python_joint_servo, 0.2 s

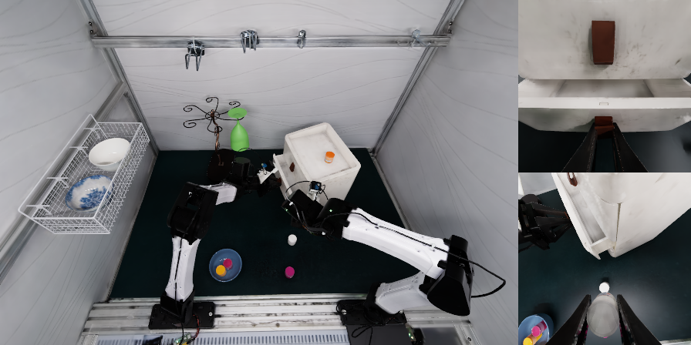R joints 53 81 70 -55 29 61, 255 -95 193, 59 -2 -81, -20 -97 -12, 33. L joints -24 125 78 19 49 22, 455 -24 118, 24 -92 -31, -97 -26 0, 16. Camera -130 65 879, 64 -1 -76, -2 -100 0
right.servo_j([0.934, 1.418, 1.215, -0.968, 0.499, 1.067])
right.gripper.move(0.033)
left.servo_j([-0.415, 2.181, 1.367, 0.333, 0.853, 0.378])
left.gripper.move(0.016)

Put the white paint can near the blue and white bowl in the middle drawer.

right.servo_j([0.799, 1.597, 1.433, -0.855, 0.313, 0.668])
right.gripper.move(0.028)
left.servo_j([-0.311, 2.082, 1.219, 0.292, 0.925, 0.460])
left.gripper.move(0.012)
